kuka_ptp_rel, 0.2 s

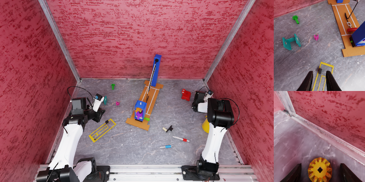R joints -10 128 66 23 35 25, 495 -493 17, 53 -69 -50, -79 -62 1, 65. L joints 7 62 46 -32 26 25, 307 269 182, 66 -36 -66, -48 -88 0, 22. Camera -127 61 893, 64 -1 -77, 0 -100 1

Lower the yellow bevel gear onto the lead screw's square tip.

R: PTP_REL {A1 0.04, A2 -0.03, A3 0.04, A4 -0.12, A5 0.02, A6 0.03}
R: GRIP(65.8)
L: GRIP(21.7)
